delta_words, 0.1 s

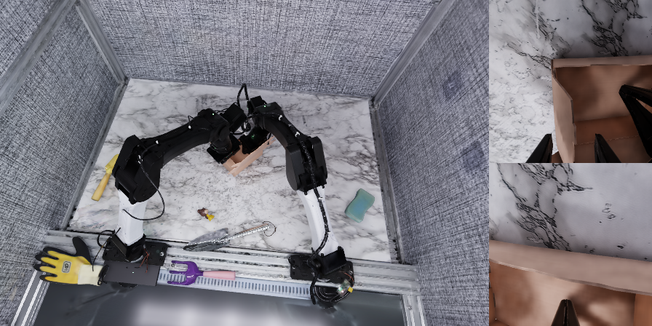R 15 899 519, -39 91 -9, 68 35 64, 0. L -47 834 458, 12 99 11, 74 -16 66, 37. Camera 915, 1 89 46, 100 -2 0

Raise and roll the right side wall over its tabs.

R right 12 down 26 near 8 tipnear 3 tipright 4 L up 1 near 1 tipaway 0 open 1
